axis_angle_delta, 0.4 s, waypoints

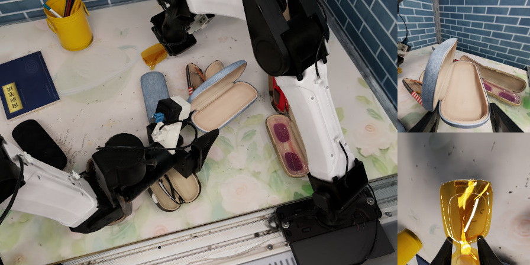R 499 -88 50, 39 18 -90, -83 -37 -43, 28. L 191 -96 140, 51 -85 -11, -85 -52 9, 58. Camera -143 -11 694, 50 -12 -86, -25 -97 -1

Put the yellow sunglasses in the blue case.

right position: -8.0 -2.8 15.1; rotation: 0.10 0.87 0.48 3.3; gripper: 2.4
left position: 0.0 0.0 0.0; rotation: -0.99 0.15 0.05 0.1; gripper: 4.5
